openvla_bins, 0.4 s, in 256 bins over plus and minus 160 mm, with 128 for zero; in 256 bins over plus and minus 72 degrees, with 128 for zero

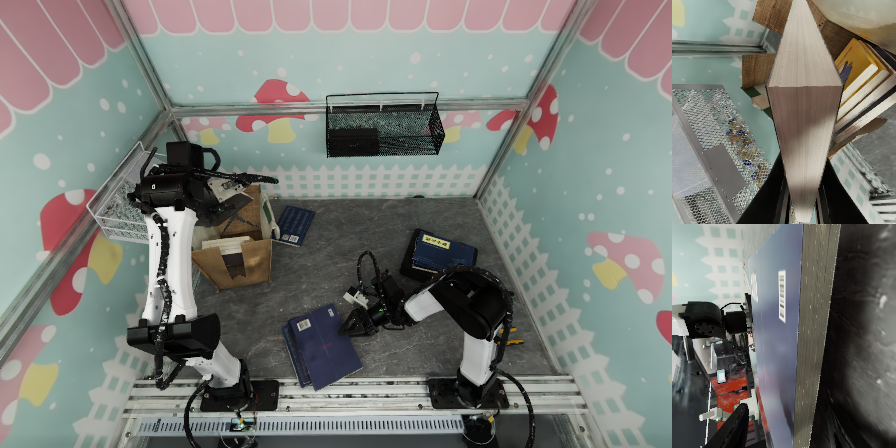R 30 325 843, -86 50 6, 33 47 82, 54. L -311 -43 721, -15 7 99, 61 79 4, 13. Camera 890, 0 -64 -77

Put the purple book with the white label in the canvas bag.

119 131 126 128 128 128 137 132 137 167 110 130 163 0
